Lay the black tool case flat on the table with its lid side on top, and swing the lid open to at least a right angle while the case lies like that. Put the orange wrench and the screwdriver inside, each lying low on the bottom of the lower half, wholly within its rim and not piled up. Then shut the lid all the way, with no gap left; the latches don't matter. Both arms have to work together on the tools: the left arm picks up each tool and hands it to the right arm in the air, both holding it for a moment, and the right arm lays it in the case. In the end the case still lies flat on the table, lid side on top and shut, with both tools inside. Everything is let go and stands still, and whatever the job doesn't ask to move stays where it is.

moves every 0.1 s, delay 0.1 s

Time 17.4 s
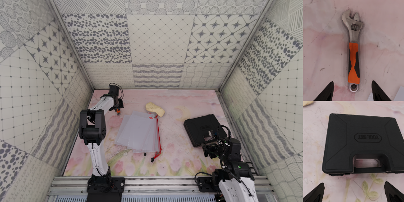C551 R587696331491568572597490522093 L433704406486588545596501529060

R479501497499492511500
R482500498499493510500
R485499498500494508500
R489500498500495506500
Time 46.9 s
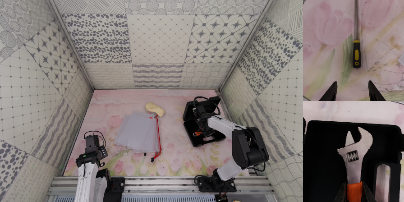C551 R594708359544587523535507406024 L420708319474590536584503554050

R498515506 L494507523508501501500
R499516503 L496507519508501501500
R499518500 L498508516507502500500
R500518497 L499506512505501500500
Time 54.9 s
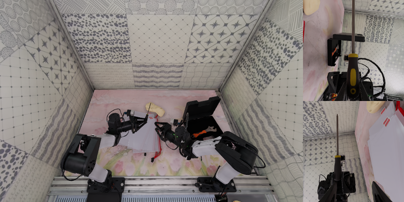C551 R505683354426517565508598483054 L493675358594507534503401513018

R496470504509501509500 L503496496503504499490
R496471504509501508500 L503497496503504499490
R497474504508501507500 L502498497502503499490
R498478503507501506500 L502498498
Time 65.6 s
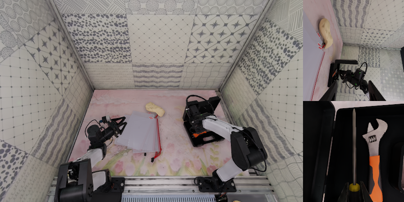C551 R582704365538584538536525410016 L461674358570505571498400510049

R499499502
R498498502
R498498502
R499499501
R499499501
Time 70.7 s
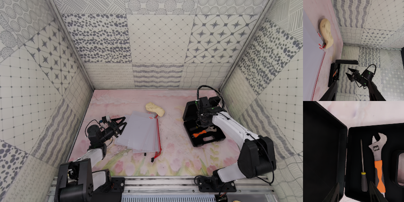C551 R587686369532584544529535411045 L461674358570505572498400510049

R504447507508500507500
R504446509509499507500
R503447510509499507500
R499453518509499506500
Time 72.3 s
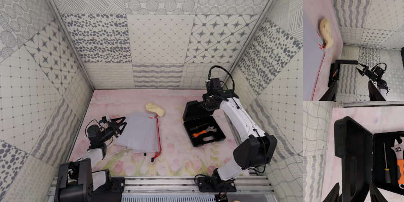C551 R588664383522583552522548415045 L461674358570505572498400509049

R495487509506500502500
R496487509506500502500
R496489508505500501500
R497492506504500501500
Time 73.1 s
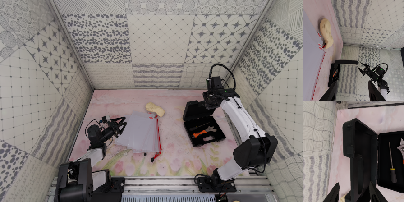C551 R588660385521580556520552417045 L461674358570505572498400509049

hold
hold
R497511506
R494521512500498500500
R493529516
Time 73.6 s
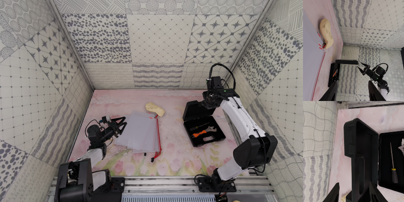C551 R587661386521580557520553418045 L461674358570505572498400509049

R494533516
R499523498502499500482
R504513479505499501482
R508506463507499501491
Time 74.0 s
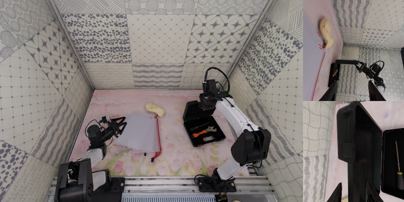C551 R586671389521580556521553417033 L461674358570505572498400509049

R511499457508499502500
R511503458508499502500
R511507461508499502500
R512512463508499501500
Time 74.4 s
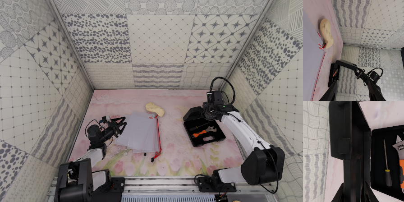C551 R588672376518576562519559422028 L461674358570505572498400509049

R512515464508499501500
R511518466508499501500
R510520468509499501500
R509522471508498501500
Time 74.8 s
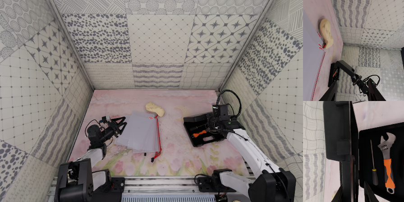C551 R592678363517572567518565426028 L461674358570505572498400509049

R508524474508498500500
R507526477507498500500
R506528479505498499500
R506529483504498499500
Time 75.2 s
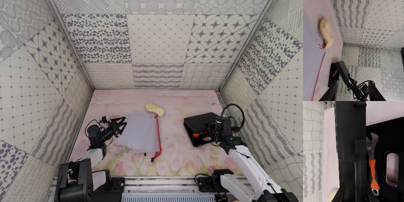C551 R594688353516569570517568429028 L461674358570505572498400509049

R505529486504498499500
R504528489504498499500
R503526492504498499500
R503522496505498499500
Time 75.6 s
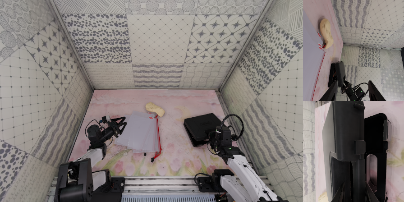C551 R596700346516570570517568428028 L461674358570505572498400509049

R503519499506499499500
R503511497506499499500
R503504495506499499500
R505492491506499499500
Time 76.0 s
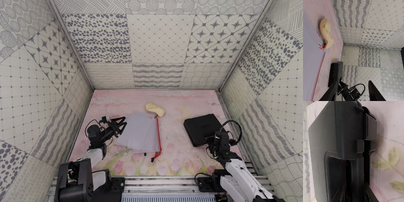C551 R596708343516570570516568428028 L461674358570505572498400509049

R506485486504498499500
R506476482
R505471479
R501480483497497499500
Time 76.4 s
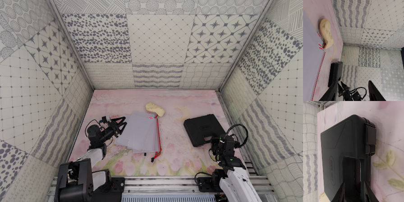C551 R599701340517564575515574434028 L461674358570505572498400509049

R498496486495497499500
R497509489494497499500
R498508492496498499500
R499504495
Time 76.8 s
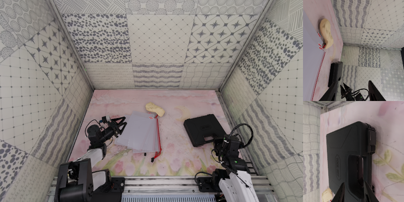C551 R599697337517565574516573433028 L461674358570505572498400509049

R499502497
R499502498
R499503499
R500502499
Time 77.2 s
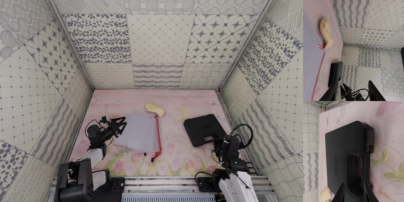C551 R599697337516565574517572433028 L461674358570505572498400509049

R500502499
R500502499
R500502500
hold
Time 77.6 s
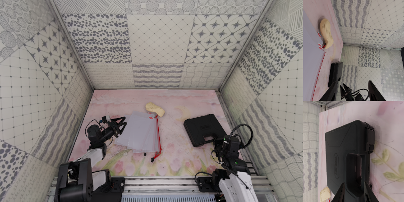C551 R599697336516565574518572433028 L461674358570505572498400509049

hold
hold
hold
hold
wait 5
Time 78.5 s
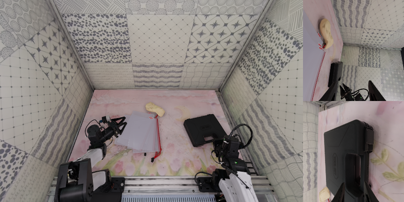C551 R599698336516566574518571432028 L461674358570505572498400509049

hold
hold
hold
hold
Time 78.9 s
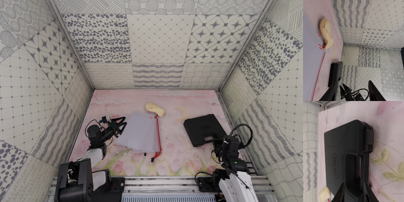C551 R599698336516566574518571432028 L461674358570505572498400509049

done
